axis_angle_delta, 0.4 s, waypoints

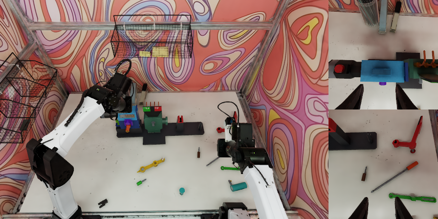R 256 -309 183, 61 0 -79, -1 -100 -1, 38. L 425 127 239, 56 2 -83, 4 -100 0, 47. Camera -129 -56 880, 64 0 -77, -1 -100 0

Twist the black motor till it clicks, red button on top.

right position: 0.0 0.0 0.0; rotation: 0.81 -0.39 -0.43 0.1; gripper: 3.8
left position: 0.4 0.4 0.0; rotation: -0.81 0.02 0.59 7.1; gripper: 4.8
